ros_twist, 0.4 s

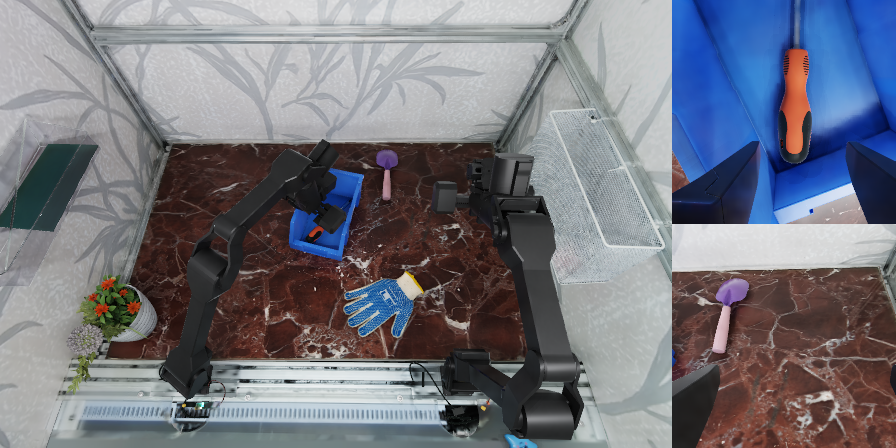R 350 -312 292, 77 -2 -64, -3 -100 0, 86. L 392 33 117, 13 -9 -99, -63 -77 -1, 43. Camera -82 -36 908, 49 1 -87, 1 -100 -1

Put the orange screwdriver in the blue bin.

right_twist: {linear: {x: 0.000, y: 0.000, z: 0.000}, angular: {x: 0.00, y: 0.00, z: 0.00}}
right_gripper: {position: 0.086}
left_twist: {linear: {x: -0.080, y: 0.055, z: 0.127}, angular: {x: -0.08, y: -0.10, z: 0.00}}
left_gripper: {position: 0.043}
